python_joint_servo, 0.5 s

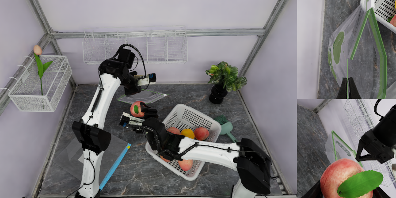R joints 62 101 70 19 37 -51, 334 97 257, 91 38 -17, 33 -42 84, 70. L joints -20 127 149 -83 12 65, 458 103 265, 37 -37 -85, -93 -10 -35, 1. Camera -113 62 872, 64 -1 -77, -1 -100 0
right.servo_j([1.084, 1.756, 1.225, 0.324, 0.654, -0.895])
right.gripper.move(0.070)
left.servo_j([-0.354, 2.217, 2.601, -1.444, 0.208, 1.142])
left.gripper.move(0.001)

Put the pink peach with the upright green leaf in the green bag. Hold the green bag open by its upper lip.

right.servo_j([0.944, 1.906, 1.362, 0.326, 0.518, -0.917])
right.gripper.move(0.057)
left.servo_j([-0.354, 2.217, 2.601, -1.433, 0.206, 1.141])
left.gripper.move(0.000)
